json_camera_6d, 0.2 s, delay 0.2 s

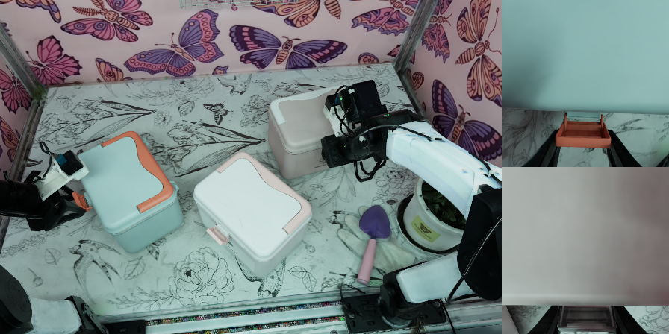R 194 -34 819, -14 11 98, 95 -25 17, 43. L -362 77 727, 44 19 88, 60 67 -45, 43. Camera 782, 0 -56 -83
{"right": {"position": [0.194, -0.034, 0.819], "rotation": [-0.266, -0.962, 0.065, 0.953, -0.252, 0.168], "gripper": 0.043}, "left": {"position": [-0.362, 0.077, 0.727], "rotation": [0.668, -0.721, -0.183, 0.596, 0.666, -0.448], "gripper": 0.043}}

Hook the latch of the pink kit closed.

{"right": {"position": [0.179, -0.045, 0.823], "rotation": [-0.264, -0.963, 0.052, 0.953, -0.253, 0.165], "gripper": 0.060}, "left": {"position": [-0.355, 0.096, 0.703], "rotation": [0.834, -0.537, 0.126, 0.525, 0.701, -0.482], "gripper": 0.030}}
